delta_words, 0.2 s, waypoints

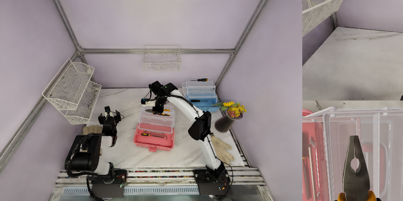R 31 712 480, -26 96 7, 13 -4 99, 35. L -296 747 483, -36 25 90, 93 11 34, 92. Camera 877, 0 78 63, 100 -1 0

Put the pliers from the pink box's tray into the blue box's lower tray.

R right 6 up 12 near 2 tipaway 0 close 10 L right 0
